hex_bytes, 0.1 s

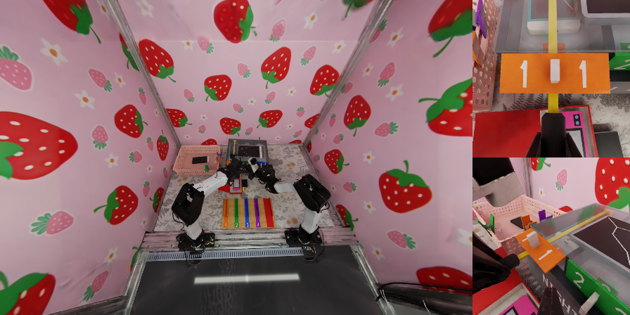R 65 746 530, -74 16 66, 67 0 75, 0. L -25 771 511, 2 75 66, 100 1 -5, 20. Camera 893, 0 77 63, 100 0 0

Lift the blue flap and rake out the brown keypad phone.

800800800800800800FFF7E480680D7FD7F380DFFF
